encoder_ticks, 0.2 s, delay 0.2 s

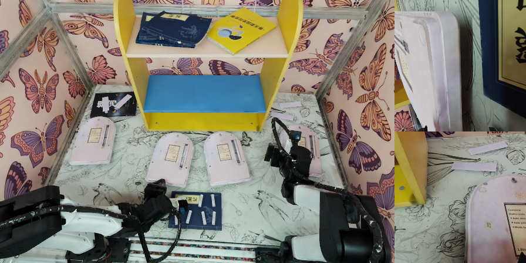R joints -1 83 21 36 4 3, 373 -320 86, 90 -8 -43, -10 -99 -3, 94. L joints -65 77 14 14 -44 51, 211 126 33, 83 -12 -55, -54 8 -83, 48. Camera -98 -27 848, 57 4 -82, 6 -100 -1
2034,2992,2289,2462,2088,2085,94,1306,2930,2202,2212,1542,2630,48

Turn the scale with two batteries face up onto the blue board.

2034,2992,2289,2462,2088,2085,94,1312,2941,2205,2216,1549,2642,48
